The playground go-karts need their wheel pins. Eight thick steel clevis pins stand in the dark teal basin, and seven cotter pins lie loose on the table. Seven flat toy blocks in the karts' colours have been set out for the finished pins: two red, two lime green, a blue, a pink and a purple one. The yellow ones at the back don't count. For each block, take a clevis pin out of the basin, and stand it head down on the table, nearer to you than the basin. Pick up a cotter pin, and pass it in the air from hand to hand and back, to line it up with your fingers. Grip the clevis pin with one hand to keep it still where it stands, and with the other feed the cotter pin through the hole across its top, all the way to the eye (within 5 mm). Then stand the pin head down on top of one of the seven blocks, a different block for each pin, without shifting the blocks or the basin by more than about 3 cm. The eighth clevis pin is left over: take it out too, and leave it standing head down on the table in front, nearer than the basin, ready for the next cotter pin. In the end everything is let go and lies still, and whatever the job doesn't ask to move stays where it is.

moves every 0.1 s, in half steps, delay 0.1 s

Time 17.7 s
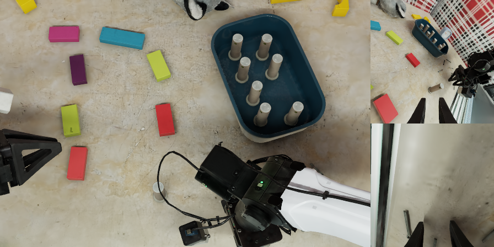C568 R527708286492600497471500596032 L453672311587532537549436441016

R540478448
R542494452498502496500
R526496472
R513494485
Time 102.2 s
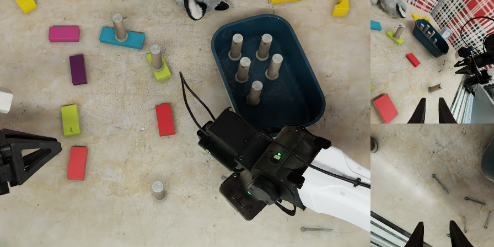C568 R531694299496599513572494569031 L453672311587532537549436441015

R616528492494454502500
R603540489494464502500
R589546488494472502500
R557538489496478504500
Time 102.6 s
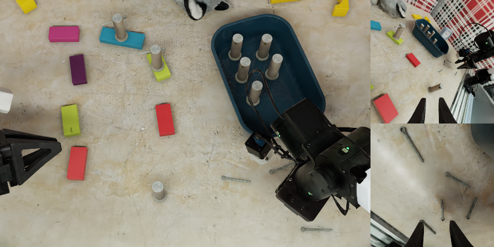C568 R551699298496600507562497578031 L453672311587532537549436441015

R534528493501484506500
R510514499503488508500
R498506502505490508500
R494502502502492506500
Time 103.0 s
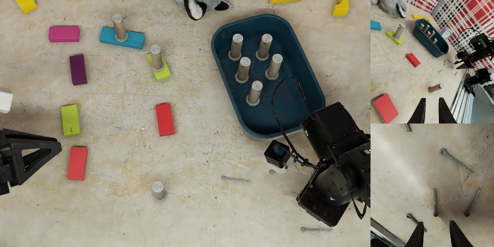C568 R558704297495600504559499581031 L453672311587532537549436441015

R494502499502494504500
R496502496
R496502496
R496500498
